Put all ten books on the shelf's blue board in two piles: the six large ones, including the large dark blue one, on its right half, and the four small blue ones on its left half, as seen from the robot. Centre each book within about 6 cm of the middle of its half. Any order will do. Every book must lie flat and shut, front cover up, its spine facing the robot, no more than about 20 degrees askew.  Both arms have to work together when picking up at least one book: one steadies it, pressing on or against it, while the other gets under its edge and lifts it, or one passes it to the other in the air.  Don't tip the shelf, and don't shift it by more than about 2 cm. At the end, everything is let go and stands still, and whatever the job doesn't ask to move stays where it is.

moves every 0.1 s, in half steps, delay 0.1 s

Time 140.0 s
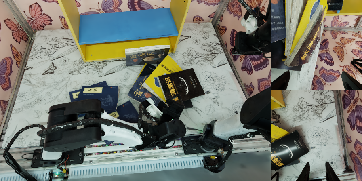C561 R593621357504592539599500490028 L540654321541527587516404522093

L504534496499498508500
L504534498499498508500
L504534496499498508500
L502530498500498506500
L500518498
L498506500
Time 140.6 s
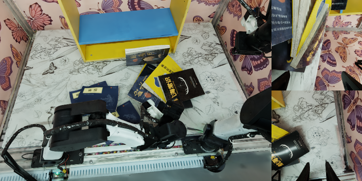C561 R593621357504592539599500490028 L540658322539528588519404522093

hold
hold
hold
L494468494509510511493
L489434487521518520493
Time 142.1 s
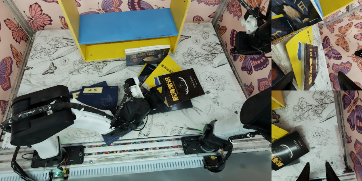C561 R593621357504592539599500490028 L522646334554519582550414487079

L473462514527536512500
L466456522531536512500
L468450522533540515500
L477458508529536510500
L469454518531536512494
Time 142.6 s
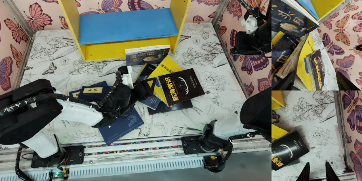C561 R593621357504592539599500490028 L512644342563517576557424469075

L467458516535542517494
L475462506529538512500
L467464512531538516500
L467470510535544521500
L461480517538548527500
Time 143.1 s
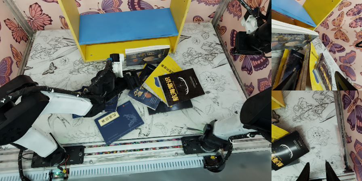C561 R593621357504592539599500490028 L504640350571514569559435452069

L458482523540548527500
L475486514542554527500
L483492513544556527500
L483506513544556529500
L481514513542554529500
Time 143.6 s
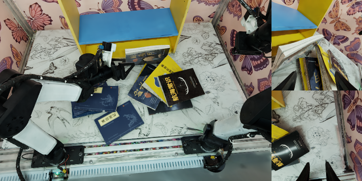C561 R593621357504592539599500490028 L492640361581516557557456431069

L479512514544554529500
L477510514544554527500
L473514514542552527500
L471520514540552527500
L477524512538550527500
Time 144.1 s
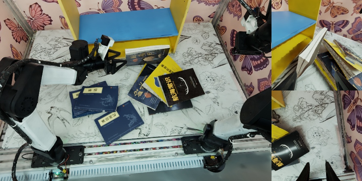C561 R593621357504592539599500490028 L483645371589523540544486411069

L485524507534548525500
L492522497527542518500
L501520492521536514500
L505516490515530509500
L507512492512526505500
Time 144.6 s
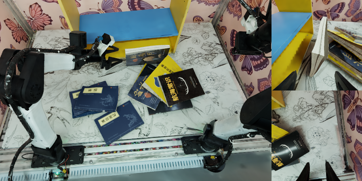C561 R593621357504592539599500490028 L481649377591530529529505404069

L507506492510522503500
L507504492510520501500
L506502494510520501500
L508500497508520499500
L508498495506518498500
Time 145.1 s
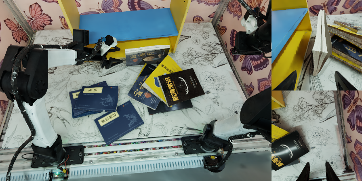C561 R593621357504592539599500490028 L481652380590535525521514403069

L507496488504516496500
L505494482502514494500
L505492482501512492500
L505490484501512492500
L505490484499512490500
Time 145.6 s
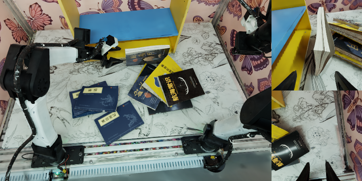C561 R593621357504592539599500490028 L481653380590536523518516403069

L505490486499510492500
L503492490500508494500
L500492494500504496500
L500494498
hold
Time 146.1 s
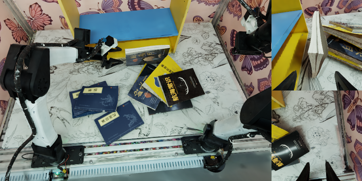C561 R593621357504592539599500490028 L482652378593533519514515402069

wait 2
L521508508
L545516511
L559522516
L563524517
L551518520504494502500
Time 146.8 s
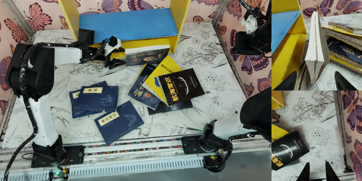C561 R593621357504592539599500490028 L487654379593532516512513402069

L528508522504492502500
L522506524506492502500
L522506522504492502500
L527510518504494502500
L527512516504494502500
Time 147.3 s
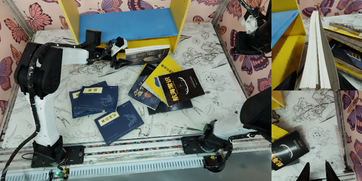C561 R593621357504592539599500490028 L494656380593532516512513402069

L523510516504494502500
L521508516504492502500
L523508516504492502500
L519506515504494502500
L515504515506494502460
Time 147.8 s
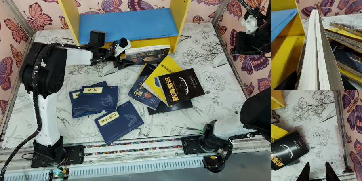C561 R593621357504592539599500490028 L497658381593532516512513402069

L507504513506494502460
L505502512504494502479
L505504510504494504500
L505504510504494504500
L505504508504494502500
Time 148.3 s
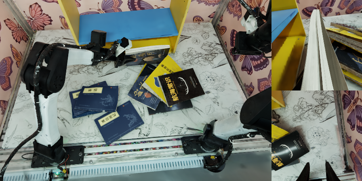C561 R593621357504592539599500490028 L498658382593532517513514402029

L504502506502496502471
L502502504502498500471
L500502502500498500488
L500502500500500500488
L500502500500500500488
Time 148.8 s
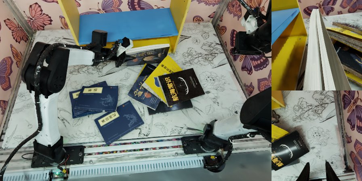C561 R593621357504592539599500490028 L498658383593533519515515402013

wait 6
L500476498
L500448498
L500420496494498498490
L498392494490498497490
L499392492494498496490
L503370490493500489490
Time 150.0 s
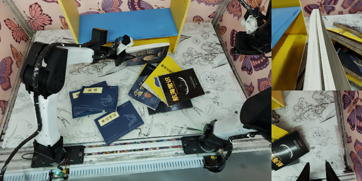C561 R593621357504592539599500490028 L498654383591536519517508402013

L503358486489500485490
L503368486489500485490
R478502496507506515500 L506368478483500481490
R456502493512510527500 L506372472478498478490
R434504491519514540507 L507388464468498474490
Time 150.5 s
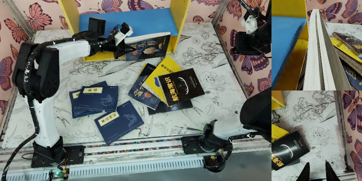C561 R592622355501592539599504488028 L498643383592535520523495403013

R426498496523516546507 L509398461464498471490
R422496502526518550507 L509408457462498467490
R421496508526518552500 L510418453460500467490
R417496510526518554506 L510424451461500465490
R417492512528516554500 L511420455463498465490
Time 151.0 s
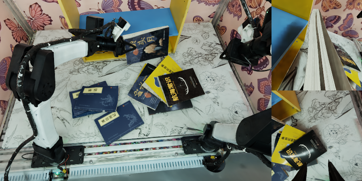C561 R579623352484585551592531478039 L498639379593531519530463412013

R417488512528516554506 L511414455464498465490
R419486512530516554500 L511410457466498465490
R419484514530516554505 L509408459469498464490
R421484514530516556500 L507410458469498464490
R423480516530516556506 L507414458468498466490
